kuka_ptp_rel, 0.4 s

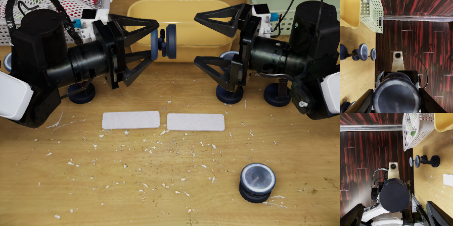R joints 19 86 30 52 -48 89, 311 -63 212, 39 92 -5, -3 -4 -100, 88. L joints -29 90 31 57 36 -90, 313 22 211, 43 -90 -2, 3 -1 100, 61. Camera -258 -1 726, 63 -1 -78, -1 -100 0

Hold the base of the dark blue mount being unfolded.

R: PTP_REL {A1 0.25, A2 -0.10, A3 0.04, A4 -0.20, A5 0.65, A6 -0.01}
R: GRIP(88.6)
L: PTP_REL {A1 0.06, A2 0.02, A3 0.00, A4 0.00, A5 0.04, A6 0.00}
L: GRIP(20.6)
